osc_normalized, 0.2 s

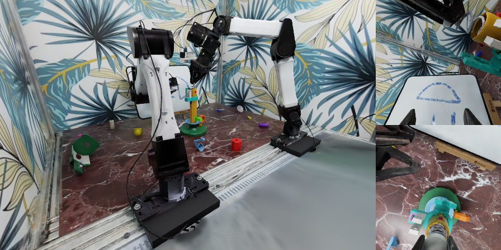R 336 -12 257, 42 20 -89, 42 -91 -1, 21. L 409 61 232, 20 -98 3, -35 -10 -93, 46. Camera -301 462 349, 77 -53 -36, -57 -82 0

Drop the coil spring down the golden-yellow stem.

[0.000, -0.001, 0.005, 0.005, -0.005, 0.000, 1.00, 0.000, 0.000, 0.000, 0.000, 0.000, 0.000, 0.02]
